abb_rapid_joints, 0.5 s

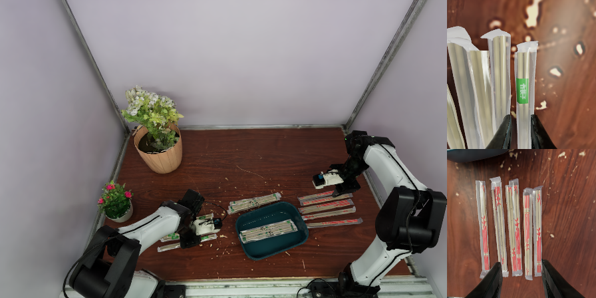R joints -9 101 85 -73 -9 -108, 319 -325 123, -3 17 -98, 99 16 -1, 40. L joints -27 81 37 -40 7 50, 184 184 16, 1 -15 -99, -98 -21 2, 19. Camera -102 75 896, 62 0 -78, -2 -100 -1
T_ROB_R: MoveAbsJ [-8.8,101.2,84.7,-73.0,-8.7,-107.8], vmax, fine, tool0;
T_ROB_R: g_MoveTo 39.7;
T_ROB_L: MoveAbsJ [-26.9,80.5,36.8,-40.3,6.5,49.6], vmax, fine, tool0;
T_ROB_L: g_MoveTo 18.9;

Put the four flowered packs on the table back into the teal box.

T_ROB_R: g_MoveTo 39.5;
T_ROB_L: MoveAbsJ [-30.6,78.2,56.0,-59.9,6.3,45.9], vmax, fine, tool0;
T_ROB_L: g_MoveTo 48.4;
